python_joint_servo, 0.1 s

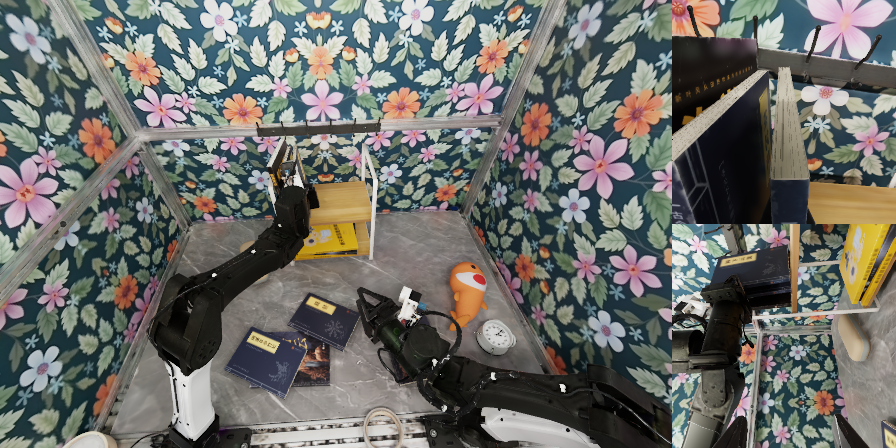R joints 57 58 14 44 25 90, 239 -72 221, 85 53 1, 0 1 -100, 49. L joints -31 112 92 23 -32 -8, 551 76 340, 100 1 2, 1 -99 14, 8. Camera -99 0 821, 70 -3 -71, -6 -100 -2
right.servo_j([0.996, 1.006, 0.245, 0.774, 0.433, 1.574])
right.gripper.move(0.049)
left.servo_j([-0.540, 1.956, 1.604, 0.393, -0.559, -0.136])
left.gripper.move(0.008)

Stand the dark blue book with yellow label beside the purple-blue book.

right.gripper.move(0.050)
left.servo_j([-0.534, 1.967, 1.596, 0.405, -0.542, -0.124])
left.gripper.move(0.000)
